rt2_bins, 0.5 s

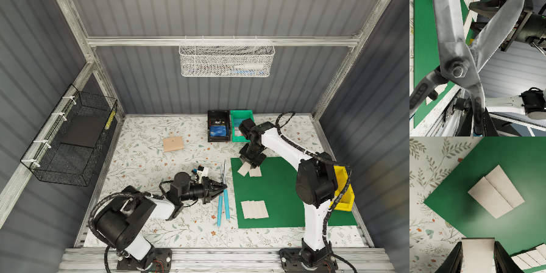R 367 -120 81, 1 7 -100, -64 -77 -6, 35. L 233 2 128, 20 -97 -16, 20 -12 97, 13. Camera -108 61 900, 61 2 -79, 0 -100 -2

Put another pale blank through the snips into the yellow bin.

0 124 153 136 137 128 91 192 128 128 128 128 128 128 255
